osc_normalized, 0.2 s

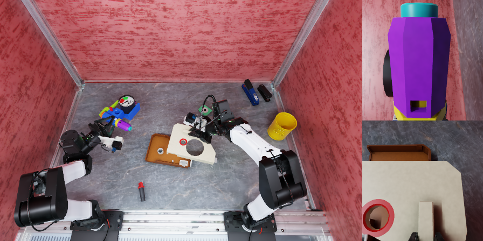R 335 -76 141, 19 73 -65, 97 -22 5, 12. L 367 260 183, 83 -55 -8, -5 6 -100, 36. Camera -83 -38 924, 52 1 -85, 1 -100 -1

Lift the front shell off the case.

[-0.055, -0.176, -0.031, -0.057, 0.013, 0.028, 1.00, 0.000, 0.000, 0.000, 0.000, 0.000, 0.000, 1.00]
